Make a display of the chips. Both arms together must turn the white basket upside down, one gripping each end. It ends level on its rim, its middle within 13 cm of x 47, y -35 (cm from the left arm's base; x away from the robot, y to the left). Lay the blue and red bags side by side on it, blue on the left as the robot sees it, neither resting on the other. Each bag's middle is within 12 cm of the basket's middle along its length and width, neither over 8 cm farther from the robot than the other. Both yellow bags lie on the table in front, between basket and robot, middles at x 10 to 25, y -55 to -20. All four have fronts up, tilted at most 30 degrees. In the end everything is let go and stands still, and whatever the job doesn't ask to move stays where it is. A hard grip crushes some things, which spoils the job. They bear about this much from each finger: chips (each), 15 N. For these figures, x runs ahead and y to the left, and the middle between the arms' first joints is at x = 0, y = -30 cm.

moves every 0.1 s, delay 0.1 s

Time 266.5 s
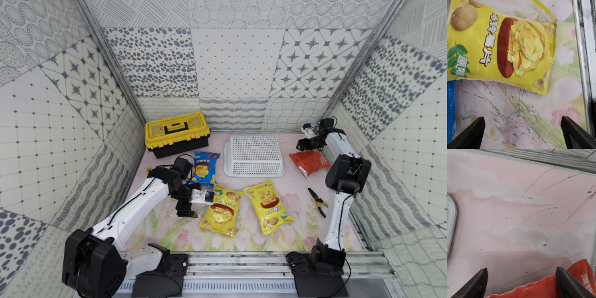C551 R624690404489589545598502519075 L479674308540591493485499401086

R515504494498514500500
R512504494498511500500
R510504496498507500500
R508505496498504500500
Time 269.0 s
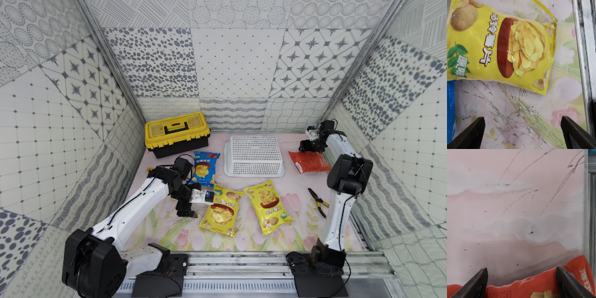C551 R629693401497591542600502503075 L479674308540591493485499401086

R500495494498509499500
R504493494498512500500
R508491495498516500500
R511490495498518500500
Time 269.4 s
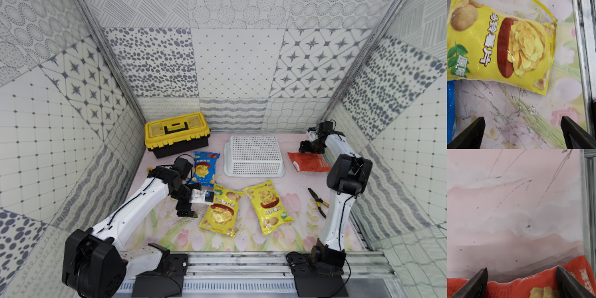C551 R630695398501593538600502492075 L479674308540591493485499401086

R513489495498520499500
R513488496499521499500
R514488496500521499500
R514489495499522499500
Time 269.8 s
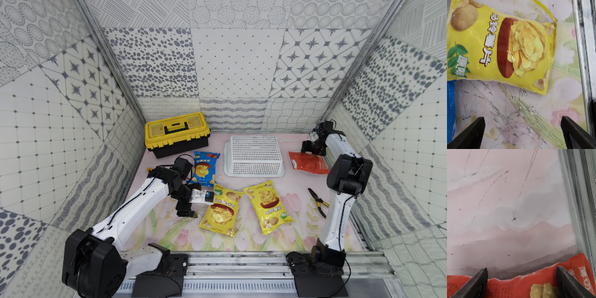C551 R632695396506594534597502476075 L479674308540591493485499401086

R514489495500521499500
R511489498501516499500
R510491498501515499500
R510492498500514500500
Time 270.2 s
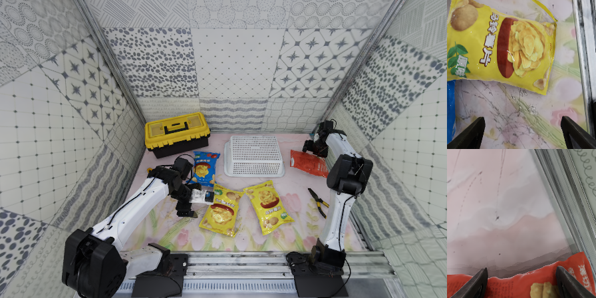C551 R635694394512595530591501459075 L479674308540591493485499401086

R511491497500515500500
R509492499501512499500
R508497498500511499500
R508499497499511499500
